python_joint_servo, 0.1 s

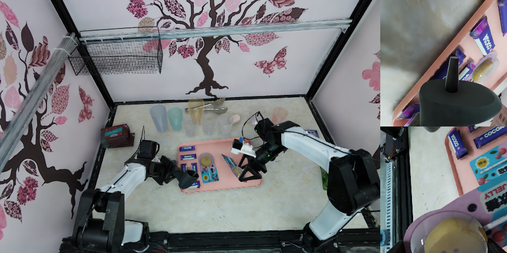R joints 23 99 71 -65 -48 -51, 225 -76 134, -32 68 -66, 84 -11 -52, 73. L joints -8 78 36 -25 33 -64, 261 187 66, 27 -56 -78, 69 -45 57, 33. Camera -120 76 886, 60 5 -79, 2 -100 -5
right.servo_j([0.393, 1.737, 1.234, -1.137, -0.838, -0.886])
right.gripper.move(0.073)
left.servo_j([-0.141, 1.361, 0.636, -0.443, 0.573, -1.115])
left.gripper.move(0.033)

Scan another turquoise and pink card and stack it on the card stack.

right.servo_j([0.359, 1.714, 1.283, -1.218, -0.746, -0.678])
right.gripper.move(0.067)
left.gripper.move(0.000)
